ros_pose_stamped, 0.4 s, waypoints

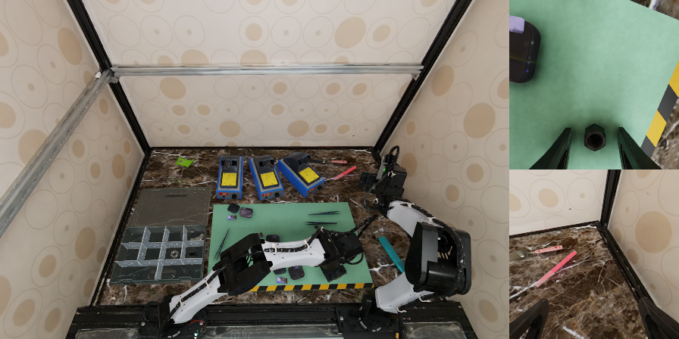R 444 -430 151, 80 -32 -50, -34 -94 6, 91. L 157 -217 18, 11 -31 -94, -94 -34 0, 47. Camera -118 64 898, 63 -2 -77, -2 -100 1
right_pose: {position: {x: 0.4437, y: -0.4297, z: 0.1511}, orientation: {x: 0.856, y: -0.135, z: 0.487, w: 0.112}}
right_gripper: {position: 0.0912}
left_pose: {position: {x: 0.1573, y: -0.2174, z: 0.0184}, orientation: {x: 0.807, y: -0.565, z: 0.139, w: 0.098}}
left_gripper: {position: 0.0469}

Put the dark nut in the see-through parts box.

right_pose: {position: {x: 0.4436, y: -0.4297, z: 0.1508}, orientation: {x: 0.856, y: -0.135, z: 0.487, w: 0.112}}
left_gripper: {position: 0.0022}
